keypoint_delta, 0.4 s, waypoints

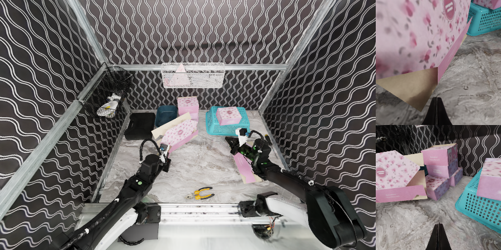R 229 623 401, -63 20 75, 77 18 61, 0. L -115 663 321, 32 47 82, 92 5 -38, 2. Camera 799, 0 78 63, 100 0 0

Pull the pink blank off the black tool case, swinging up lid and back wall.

R500501499500502500500503500 L458561524578497435597499445
